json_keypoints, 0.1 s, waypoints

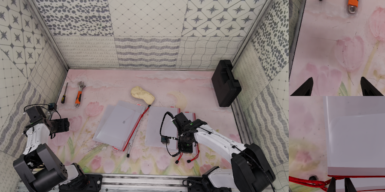R 172 -190 48, 2 5 -100, 100 -10 1, 11. L 259 451 91, 48 7 -87, 17 -99 1, 74. Camera -122 -17 946, 56 3 -83, 3 -100 -1
{"right": {"points": [169.5, -196.0, 168.1, 156.1, -188.5, 48.0, 187.4, -191.5, 48.5]}, "left": {"points": [201.6, 442.3, 195.4, 267.3, 404.8, 91.2, 251.3, 497.1, 90.0]}}

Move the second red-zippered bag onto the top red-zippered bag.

{"right": {"points": [161.1, -217.5, 168.4, 148.8, -211.6, 48.6, 173.6, -214.5, 48.5]}, "left": {"points": [200.0, 441.0, 194.1, 267.1, 404.3, 90.5, 250.6, 496.4, 89.4]}}
